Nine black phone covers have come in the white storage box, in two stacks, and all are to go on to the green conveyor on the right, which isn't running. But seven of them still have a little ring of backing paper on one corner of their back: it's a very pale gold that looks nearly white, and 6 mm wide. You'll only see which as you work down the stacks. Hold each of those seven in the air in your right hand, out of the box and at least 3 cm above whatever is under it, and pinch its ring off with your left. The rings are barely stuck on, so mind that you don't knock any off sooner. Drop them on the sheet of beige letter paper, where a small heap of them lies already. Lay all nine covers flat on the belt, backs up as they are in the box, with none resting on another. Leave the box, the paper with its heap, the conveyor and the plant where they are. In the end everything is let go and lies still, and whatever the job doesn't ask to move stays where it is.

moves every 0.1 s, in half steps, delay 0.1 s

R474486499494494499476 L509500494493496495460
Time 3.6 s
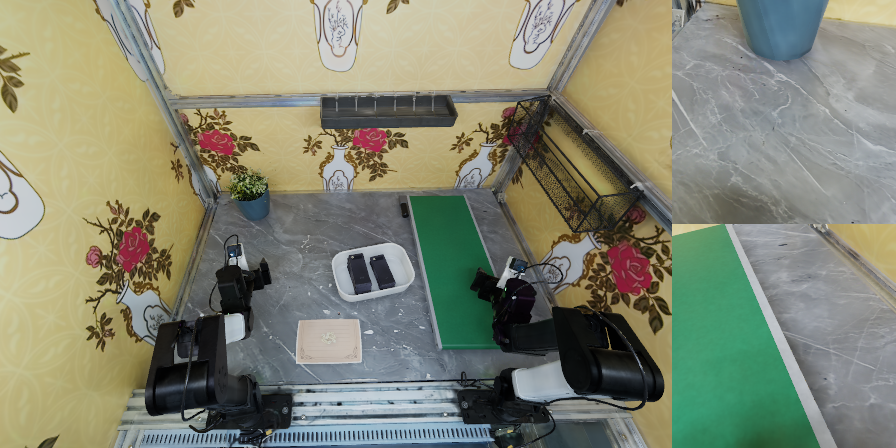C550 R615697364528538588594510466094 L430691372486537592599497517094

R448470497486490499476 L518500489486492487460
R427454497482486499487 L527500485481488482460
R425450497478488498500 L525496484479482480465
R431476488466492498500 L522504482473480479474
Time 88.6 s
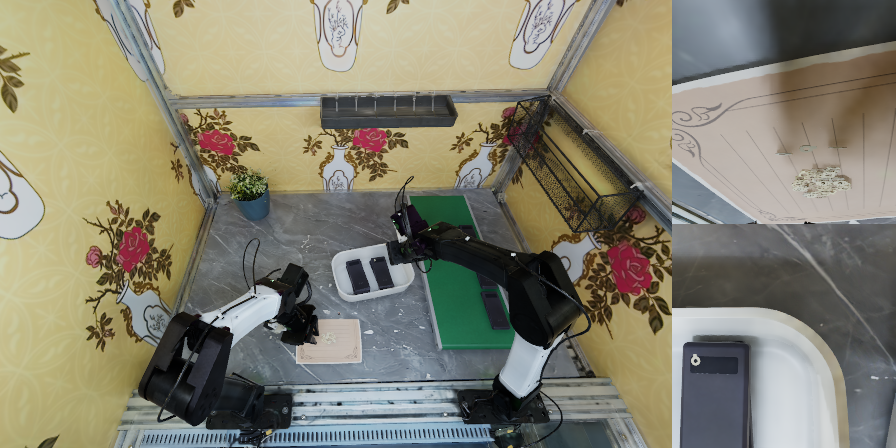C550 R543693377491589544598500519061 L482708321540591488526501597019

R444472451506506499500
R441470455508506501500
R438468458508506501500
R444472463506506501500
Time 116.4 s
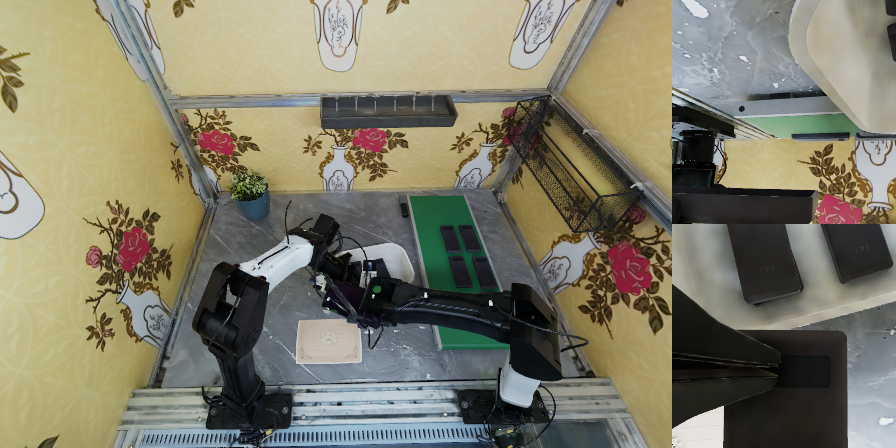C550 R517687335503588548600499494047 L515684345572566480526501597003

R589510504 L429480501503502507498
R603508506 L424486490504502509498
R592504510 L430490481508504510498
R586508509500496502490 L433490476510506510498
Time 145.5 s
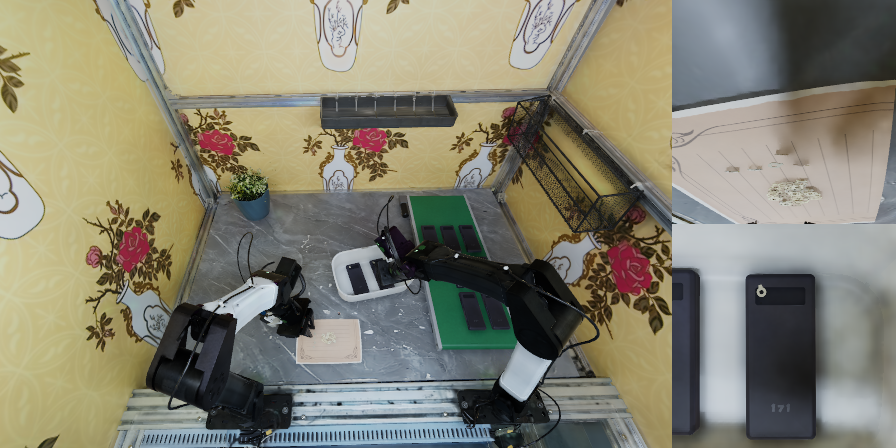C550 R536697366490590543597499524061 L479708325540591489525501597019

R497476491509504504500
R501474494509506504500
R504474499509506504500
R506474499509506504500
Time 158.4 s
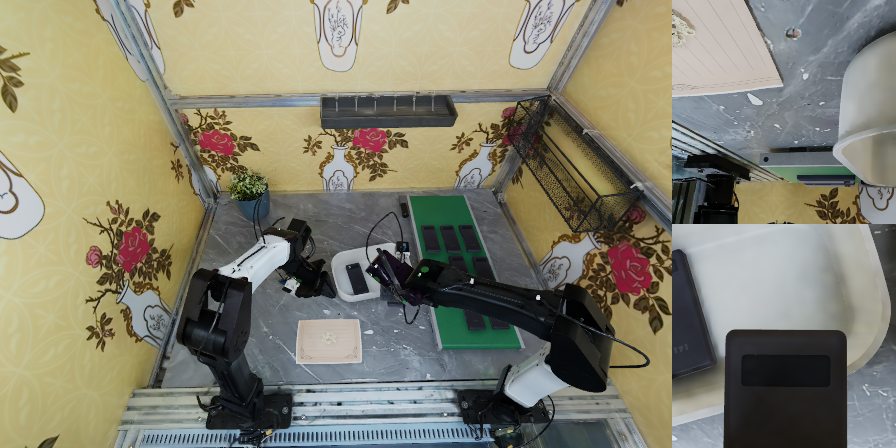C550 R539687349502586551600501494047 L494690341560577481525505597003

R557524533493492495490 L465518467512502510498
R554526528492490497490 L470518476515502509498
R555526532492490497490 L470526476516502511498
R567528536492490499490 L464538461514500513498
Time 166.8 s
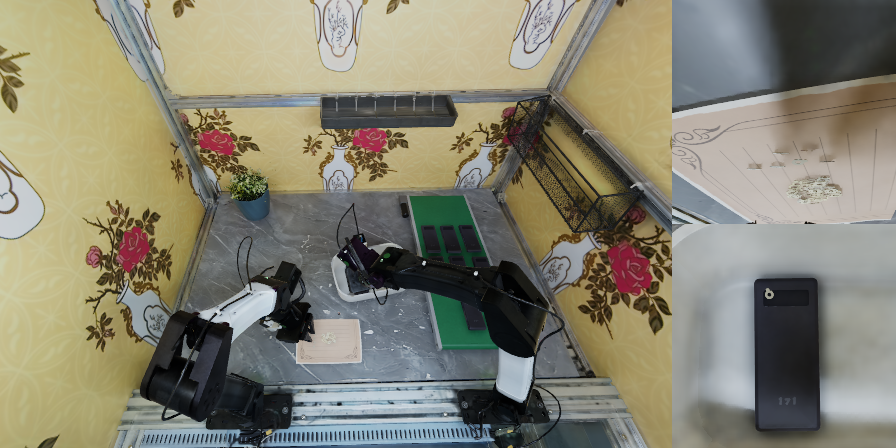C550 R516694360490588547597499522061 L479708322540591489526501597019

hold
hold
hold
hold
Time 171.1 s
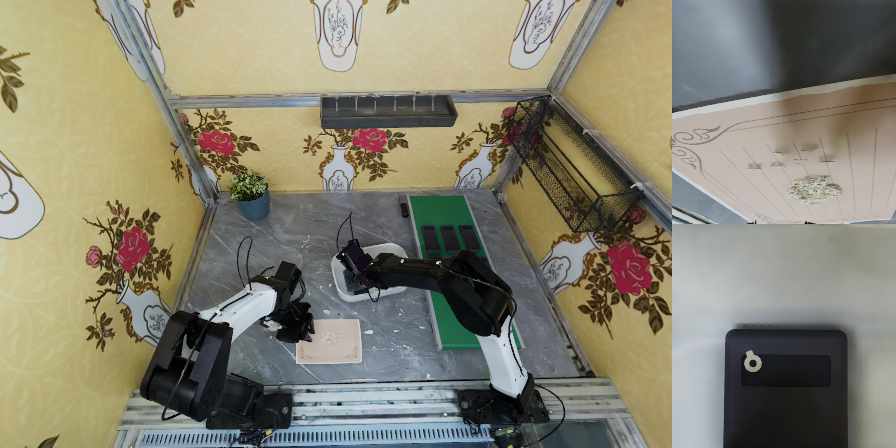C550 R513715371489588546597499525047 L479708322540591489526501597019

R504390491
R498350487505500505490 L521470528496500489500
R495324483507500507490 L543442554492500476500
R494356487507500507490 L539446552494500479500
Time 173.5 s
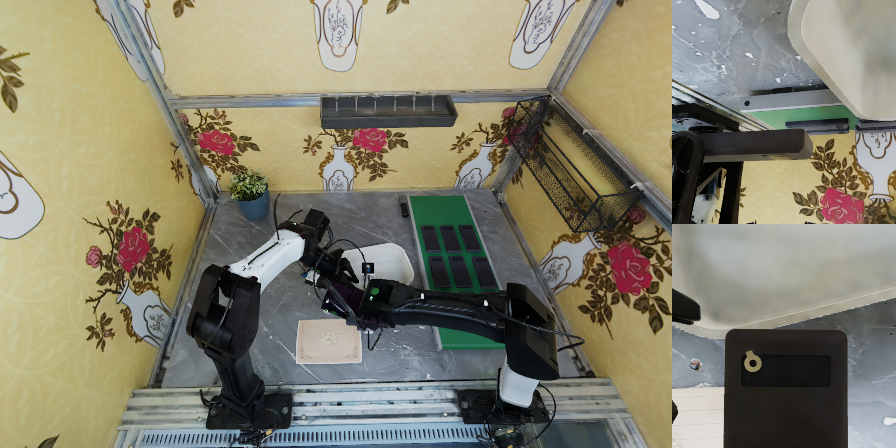C550 R517689334504588548600498495047 L511680346573566480527499596019

R500488502 L525506498
R496496501 L525506498
R494496501 L518508499
R494496501 L512508500
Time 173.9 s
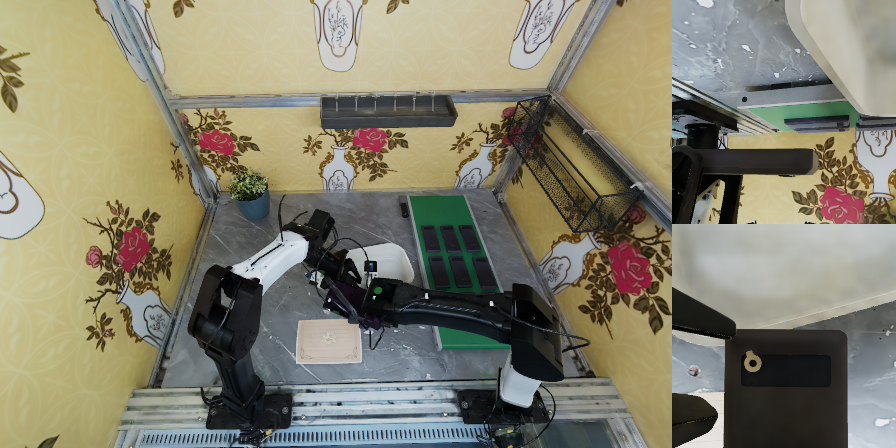C550 R518687335505587549600498494047 L514680345573566480527499596019

R494498499 L508510501
L506510501
L506510501
L506508501
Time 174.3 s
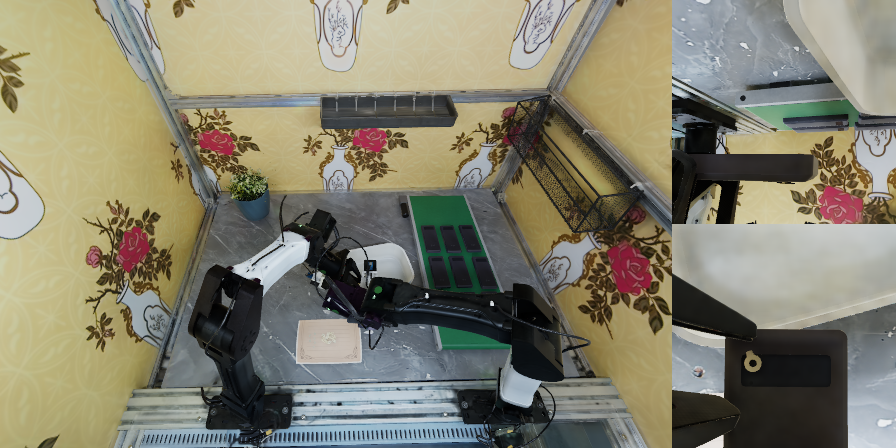C550 R517687335504587549600499494047 L514680346573565481526499597019

L506508499
L504508499
L504504499
hold
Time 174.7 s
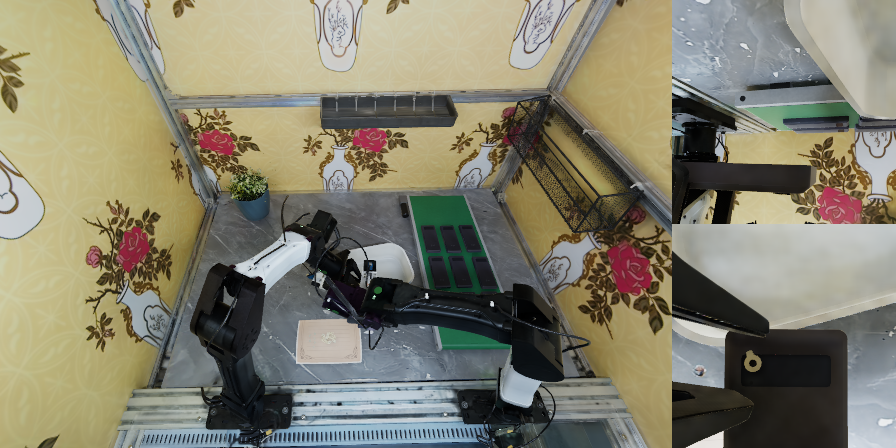C550 R517687335504587549600499494047 L515681346573565480526501597019

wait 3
L502506498
L507510497
L507510497
L506512499
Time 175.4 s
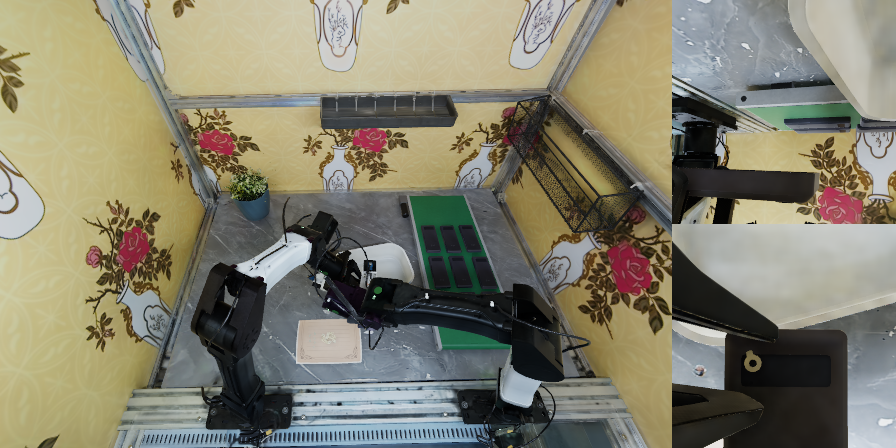C550 R517687335504587549600499494047 L516682345573565479526502596019

L502514502
L499514504
L499510504
L501504504
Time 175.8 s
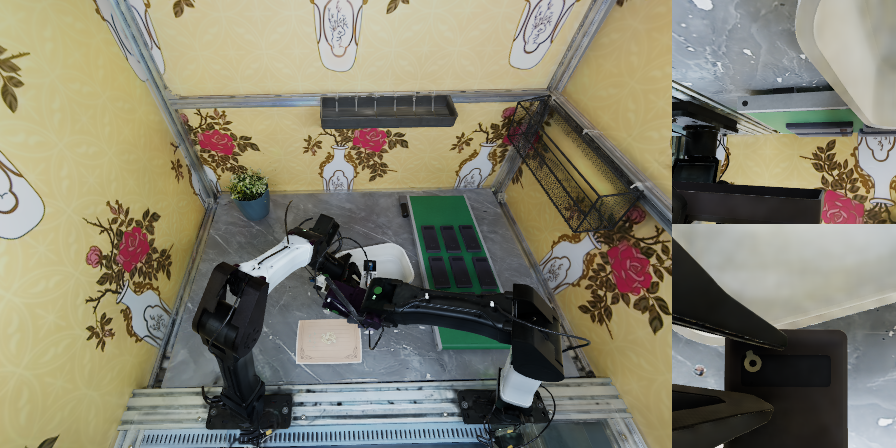C550 R517687335504587549600499494047 L516683345574564479526502596019

L499504504
L499504504
L498504502
L498504502
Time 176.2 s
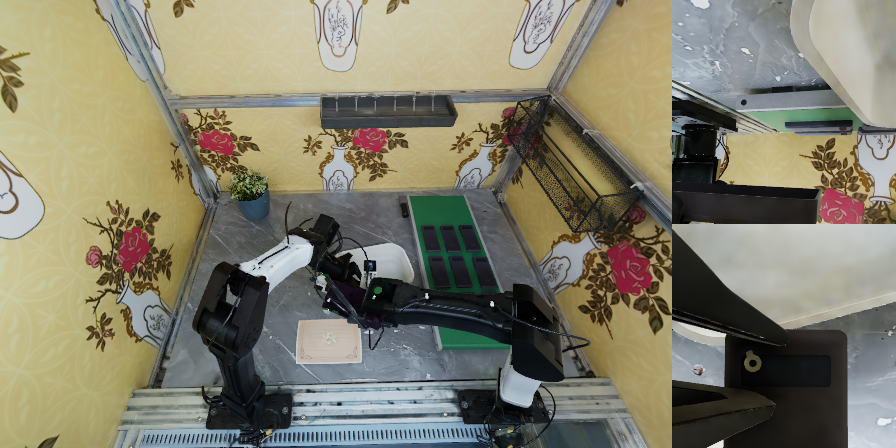C550 R517687334504587549600499494047 L516684345574564479526501596019

L498504502
L498504502
L498504502
L498504502
L498504502
L498504502
L498504502
L498502502502498502480
L498502502502498502480
L498502500500500502494
hold
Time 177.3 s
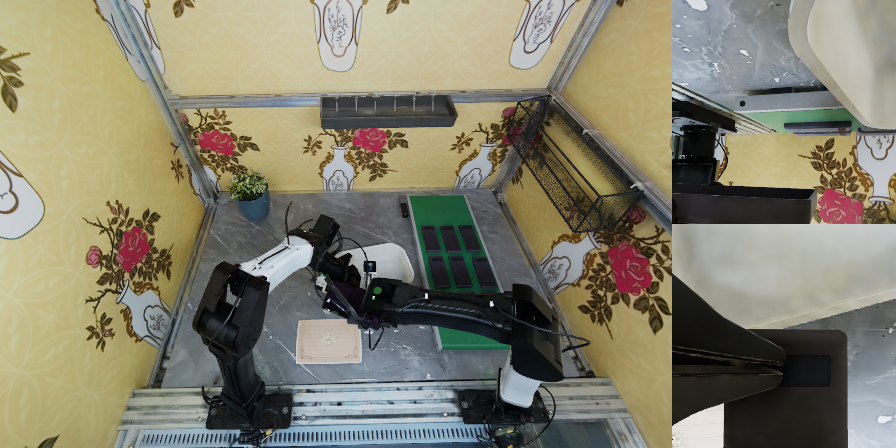C550 R517687334504588548600498494047 L516684345574564479526501597003

hold
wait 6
L494484501
L489468502
R530502505 L461472501501500504498
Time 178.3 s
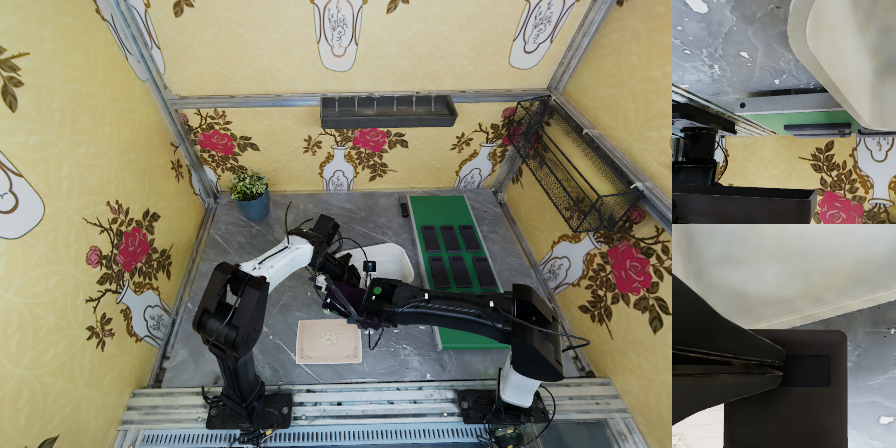C550 R517687334503587549600500494047 L515684345572566479526501597003

R558506506498498498490 L437478501503500507498
R586510505 L413482501503500509498
R600506508 L409492486506500511498
R590500508498494502490 L418498469510504514498
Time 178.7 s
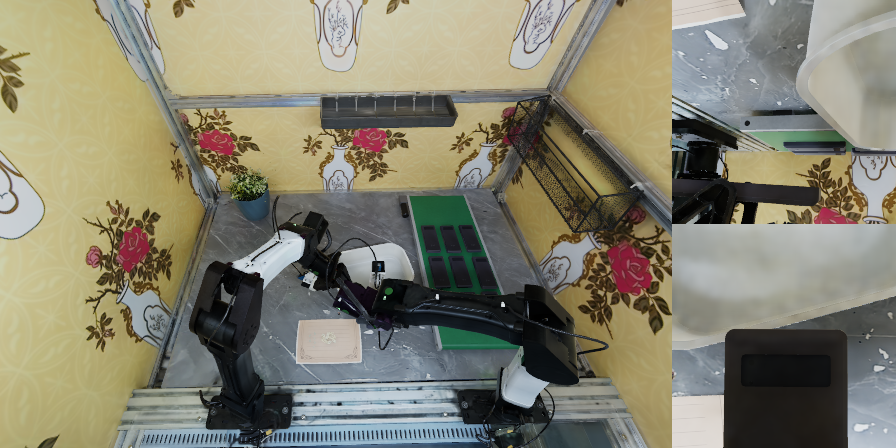C550 R525689335505587549600498494047 L506685347568570480524504597003

R582504505497492504490 L425508456512506514498
R579508502497490504490 L435524446509506516498
R575512499495490503490 L443536443509504516498
R573514499495490503490 L454542441509502516498
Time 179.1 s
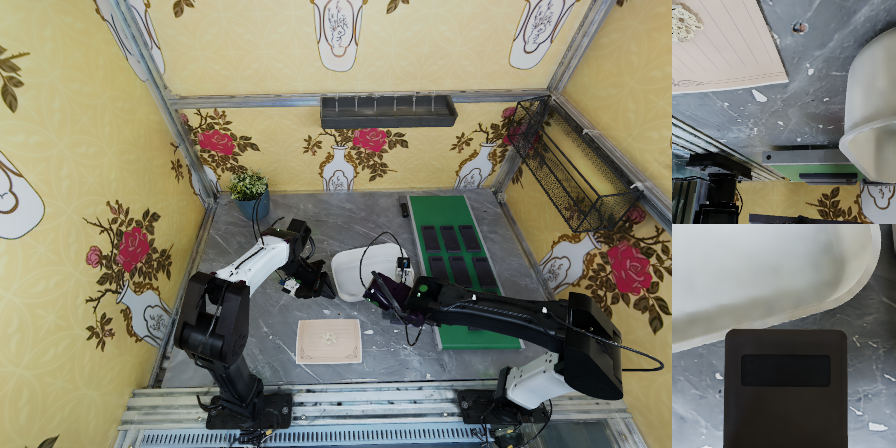C550 R542688338506586551600497493047 L492690339558579480526505597003

R547512496493490503490 L472524464511502508498
R547512496493490503490 L477524471515500507498
R553514497493490505490 L477530471517500509498
R570518496493490505490 L469542456516500513498
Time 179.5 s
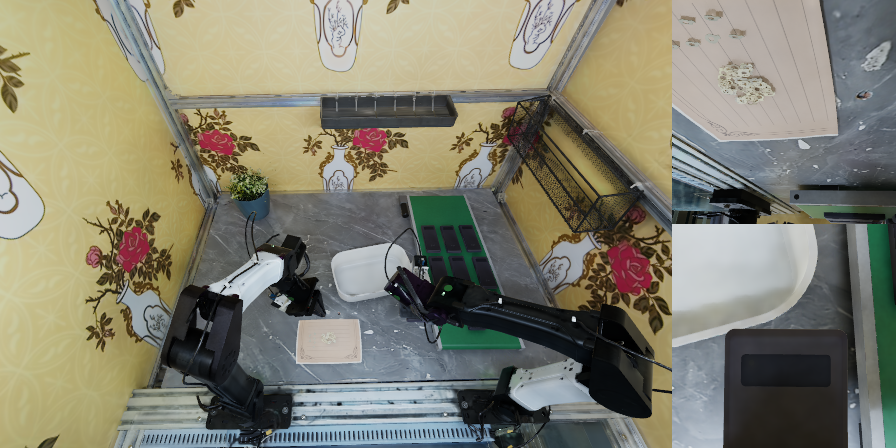C550 R552689339505586551600497495047 L486697330551584481526506596003

R552514495493490505490 L481528472513500508498
R544514494493488505490 L482530474515500509498
R547516496493488505490 L483534471515500509498
R564520495493488505490 L476546453514498513498
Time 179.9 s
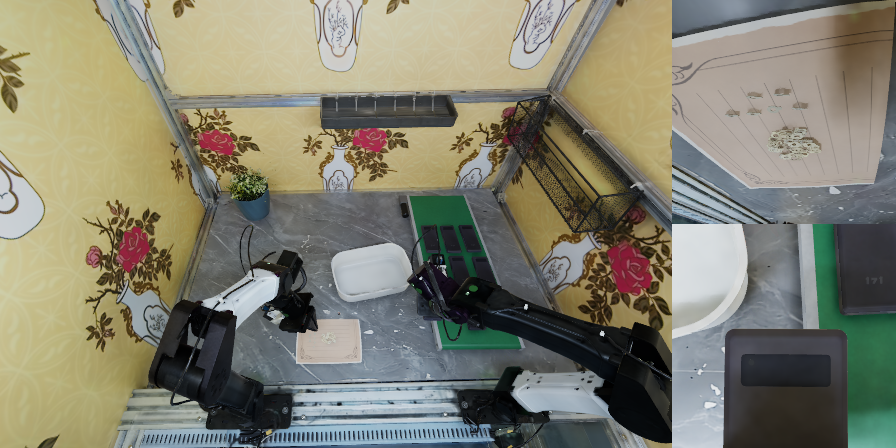C550 R563690340505586550600497494047 L481704323543589483527505596003

R548516494495488505490 L483530471511498508498
R540526495495486505490 L495512495510496502498
R539540497495484505490 L506498513511496496498
R545548498495486507490 L510494512509496494498
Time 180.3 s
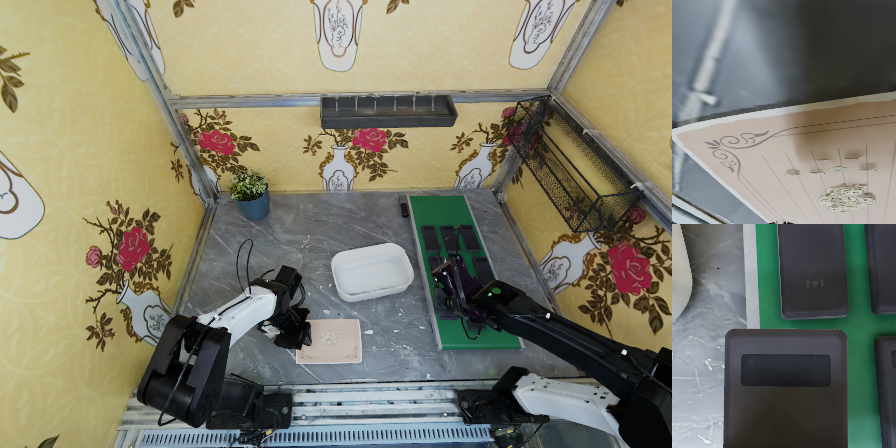C550 R574692341506587549600496494047 L478708318538592486527504596003

R527534497497486508490 L509494506505496493498
R498532500498484510490 L509494504505498493498
R484536501500484510490 L510494502503498494498
R484544497500488510490 L508494501
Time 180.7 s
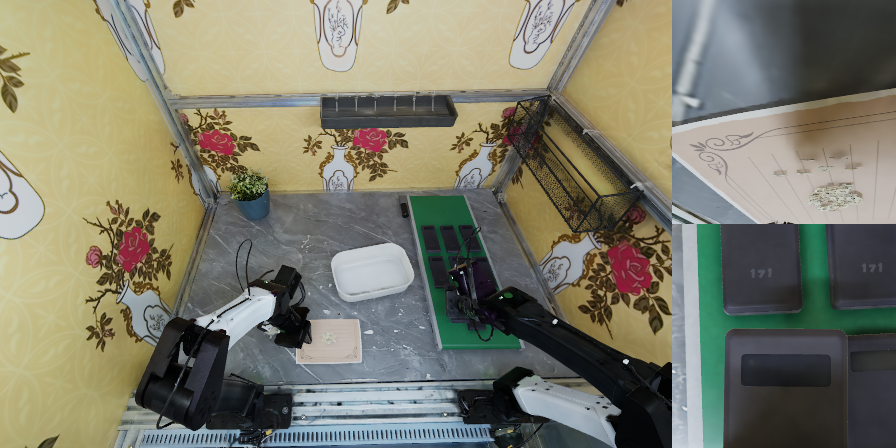C550 R579697341506587549600496496047 L478708319538592489526501597003

R485544495499490508490 L508496499
R486536499499492508490 L504498499
R486530501498494510490 L504498499
R486530499498494510490
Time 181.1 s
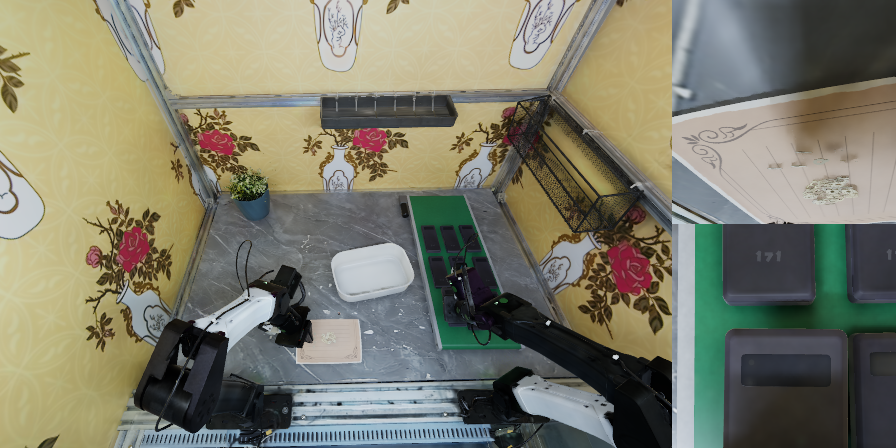C550 R579701341505587548600496498047 L479708319540591489525501597003

R489530496498494510490
R489532494499494508490
R489528494499494508490
R489522496499494508490
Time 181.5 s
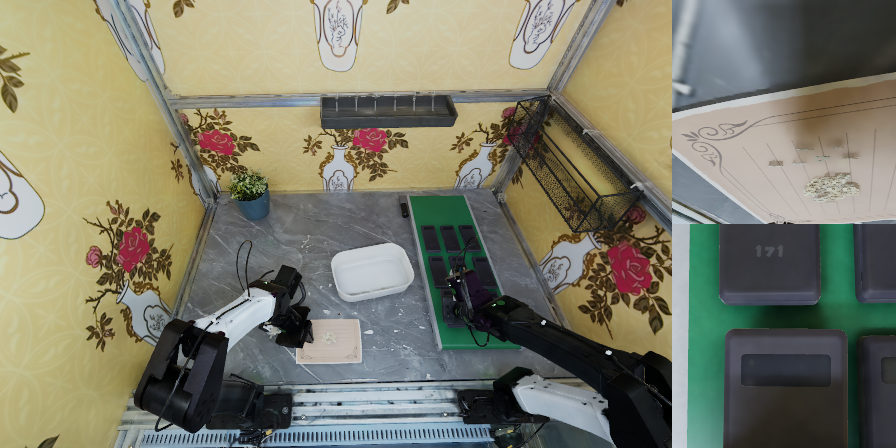C550 R579705341504587549600496498047 L479708319540591489526501597003

R489516496499494508490
R489512494497496508490
R489514492497496508490
R491514492495496507490
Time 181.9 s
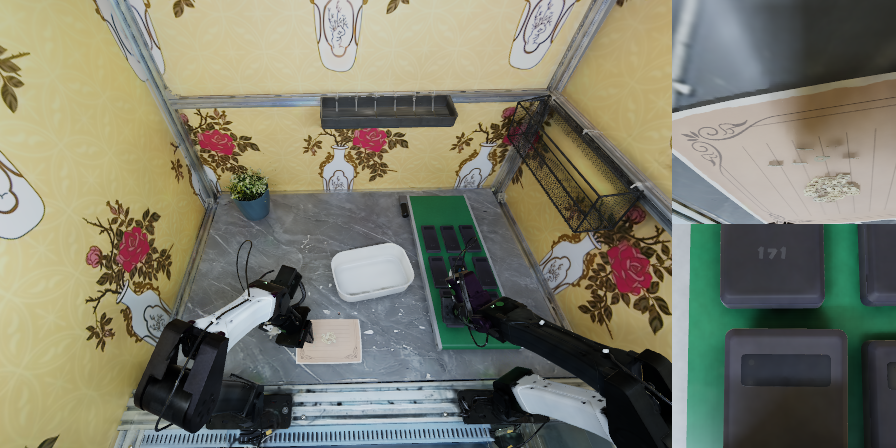C550 R579705342504587550600497498047 L479708319540591489526501597003

R491514492495496507490
R491512492497496506490
R493508493497496504490
R494504497
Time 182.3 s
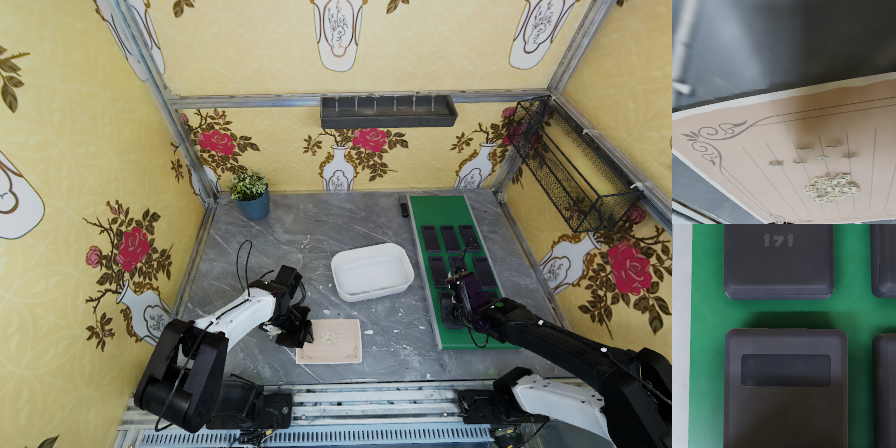C550 R579706341502588548600499499047 L479708319540591489526501597003

hold
hold
hold
hold
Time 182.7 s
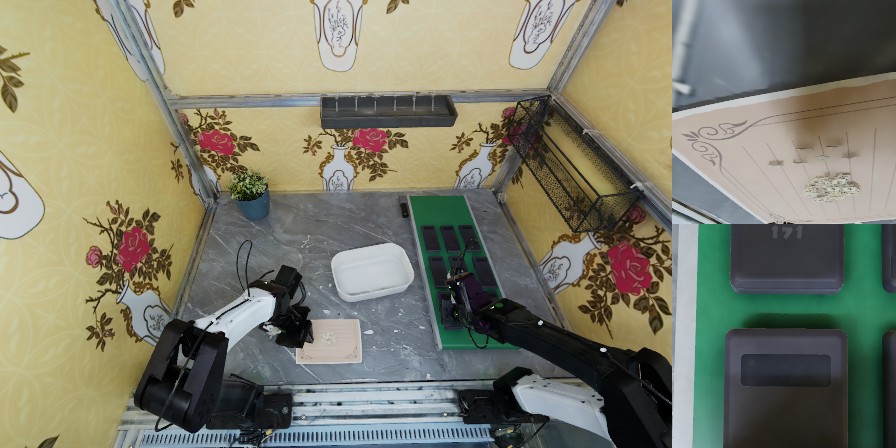C550 R578707341500588548600500500047 L479708319540591489526501597003

hold
R502498500500500500515 L498500500500500500528
R502500500500500500515 L498500500500500500528
R502500500500500500514 L498500500500500500519
hold
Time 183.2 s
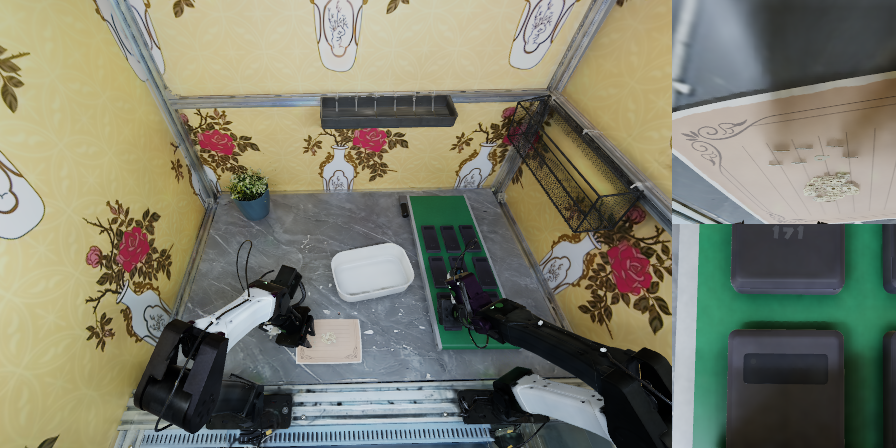C550 R578707341500588548600499501060 L479708319540591489526501597029

hold
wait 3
R500480500 L476476488
R500458500 L451452477
R500420500 L431430467
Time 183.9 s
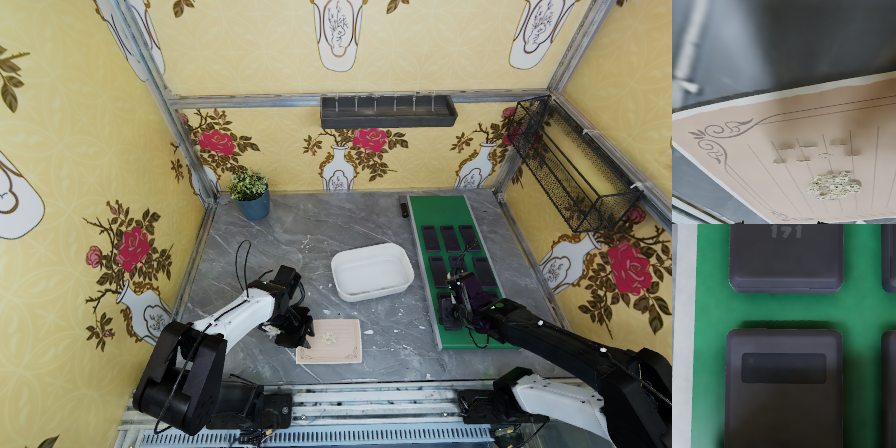C550 R578706340500588547600499501061 L477705318541591490525500597029

R497388504 L424420460
R500398498 L449444464494508501500
R506430487494500497500 L473470471492510501500
R510464477489500494500 L492492476491510503500
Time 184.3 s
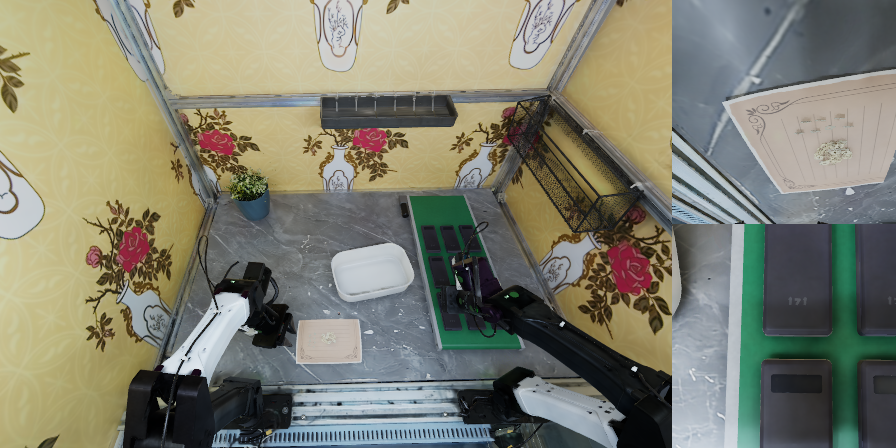C550 R577689344498585552600502501061 L468695315541591492523498597029

R510476477489500494500 L496498489496506501500
R506472487494500497500 L496498497
R503470492 L498498502
R503472494 L497498504
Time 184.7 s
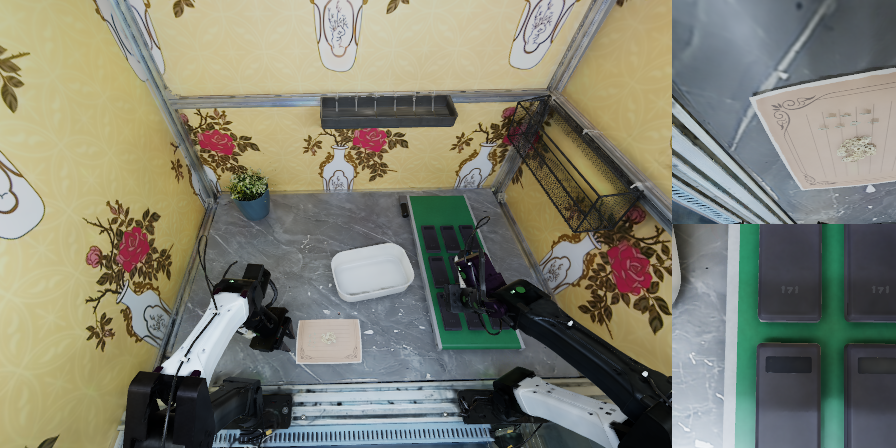C550 R578687341500588548600500501061 L467695313541591489526500597029

R503470496 L497498504
R502468498 L497498506
R500472498 L499500504
R500478498
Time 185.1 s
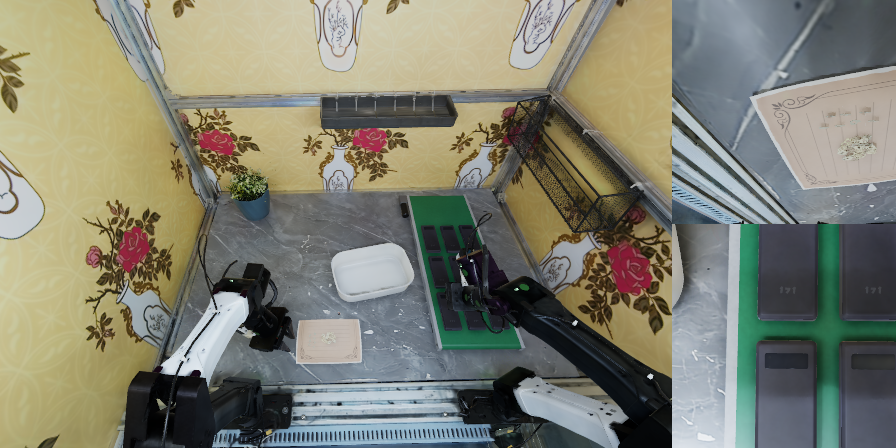C550 R578684341500588548600500501061 L467695313541591489526500596029

R500484498
R500486498
R500484500
R500484500
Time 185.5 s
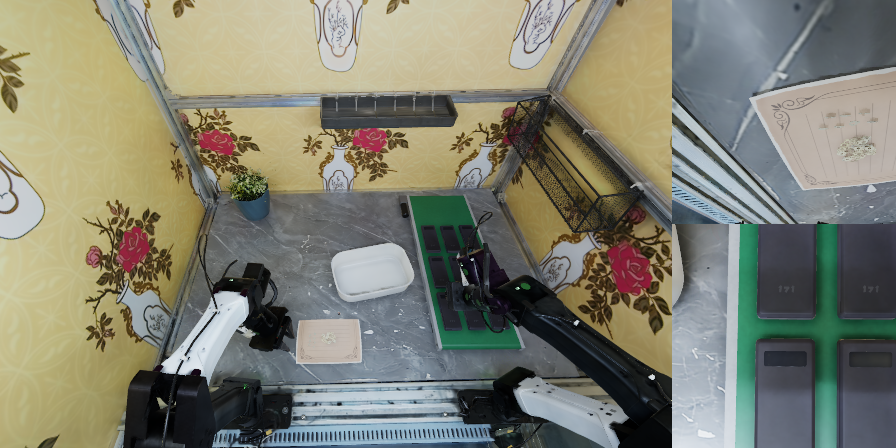C550 R578684341500588547600499501061 L467695313540591488526500596029

R498486502
R500492500
hold
hold
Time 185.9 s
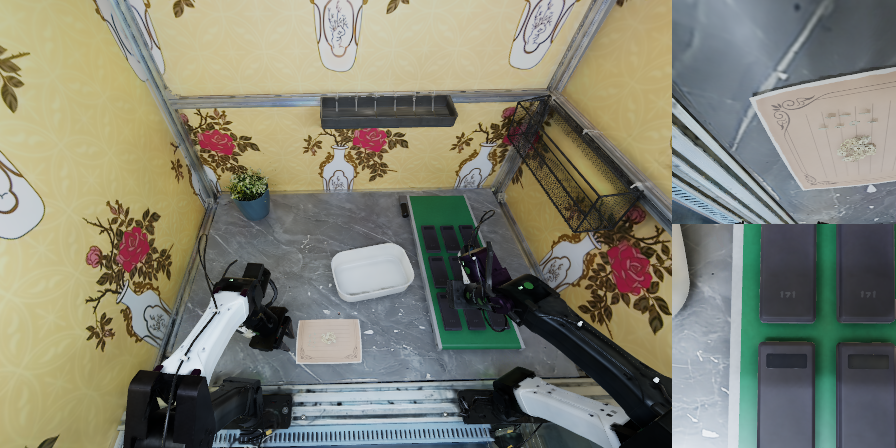C550 R578682341500588548600500501061 L467695313540591488526501596029

hold
hold
hold
hold
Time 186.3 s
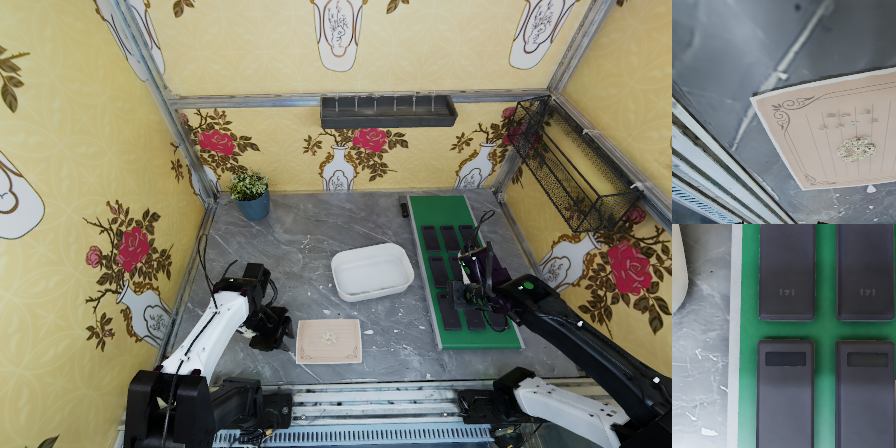C550 R578682341500588548600500501061 L467695313540591488526501597029

hold
hold
hold
hold
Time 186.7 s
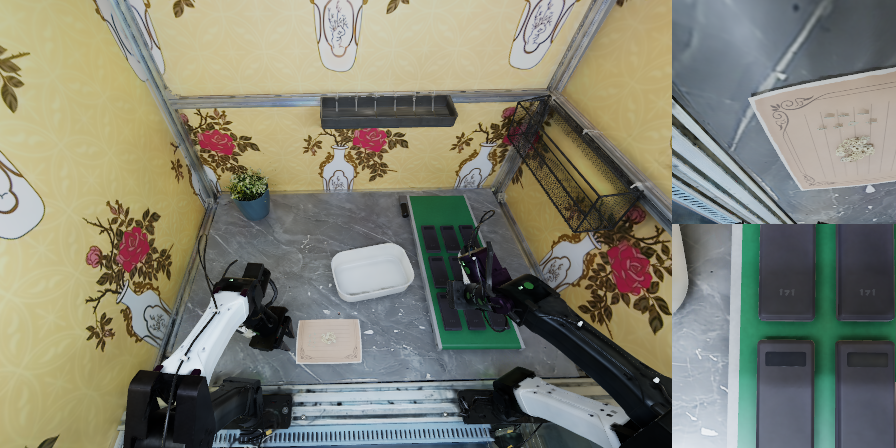C550 R578682341500588548600500501061 L467695314540591489526500597029

hold
hold
hold
hold
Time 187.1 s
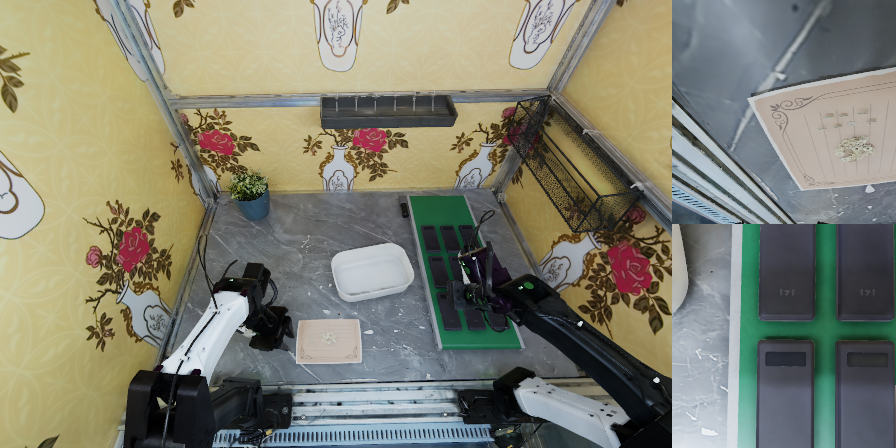C550 R578682341500588548600500501061 L467695314540591489526500597029

done
